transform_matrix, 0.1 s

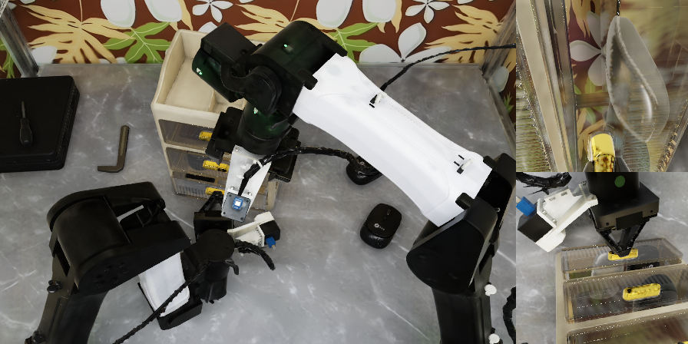R 264 20 238, 18 18 -97, 23 95 22, 74. L 316 79 61, 99 -2 -14, -14 2 -99, 12. Camera -125 4 779, 57 0 -82, 0 -100 0
right matrix: -0.956 0.231 0.180 0.264 0.263 0.947 0.185 0.020 -0.127 0.224 -0.966 0.238; gripper: 0.074
left matrix: -0.022 -0.137 0.990 0.316 -1.000 0.022 -0.019 0.079 -0.020 -0.990 -0.138 0.061; gripper: 0.012

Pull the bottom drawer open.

right gripper: 0.075
left matrix: -0.017 -0.136 0.991 0.272 -1.000 0.014 -0.015 0.090 -0.012 -0.991 -0.136 0.061; gripper: 0.007
